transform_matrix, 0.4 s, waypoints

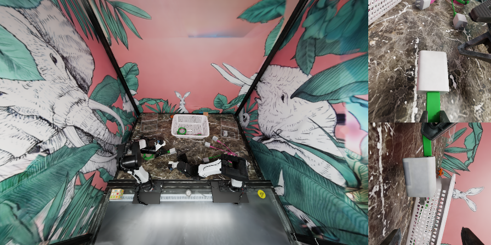R 211 86 107, 87 36 -33, 27 21 94, 61. L 236 200 79, 9 -89 -45, -93 -24 27, 12. Camera -119 63 900, 63 -1 -77, 0 -100 2
right matrix: -0.410 0.273 0.870 0.211 0.908 0.208 0.363 0.086 -0.082 0.939 -0.333 0.107; gripper: 0.061
left matrix: 0.349 -0.933 0.091 0.236 -0.397 -0.235 -0.887 0.200 0.849 0.274 -0.453 0.079; gripper: 0.012

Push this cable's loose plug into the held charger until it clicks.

right matrix: -0.248 0.384 0.889 0.230 0.968 0.072 0.239 0.030 0.027 0.920 -0.390 0.106; gripper: 0.062
left matrix: 0.406 -0.875 0.266 0.264 -0.394 -0.429 -0.813 0.212 0.825 0.225 -0.518 0.077; gripper: 0.000
